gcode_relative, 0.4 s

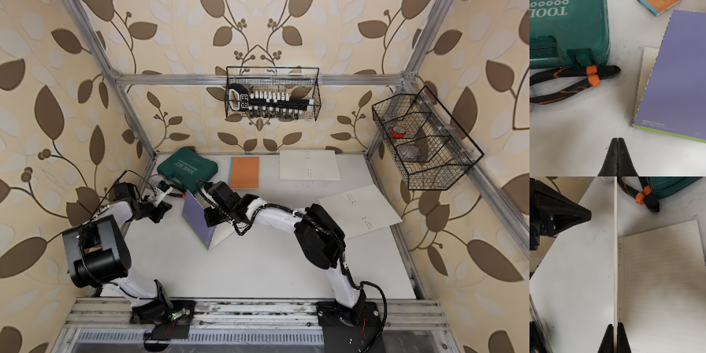R 292 184 121, 22 68 -70, 59 -66 -46, 2. L 359 358 84, 56 -39 -73, -60 -80 -3, 0. Camera -142 -38 884, 64 1 -77, 1 -100 -1

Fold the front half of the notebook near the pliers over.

T1 G91 G1 X-1.6 Y7.7 Z-9.2 A5.4 B3.8 C-14.3 S0.0
T2 G91 G1 X-26.1 Y17.8 Z6.7 A-1.1 B-0.2 C15.7 S0.0
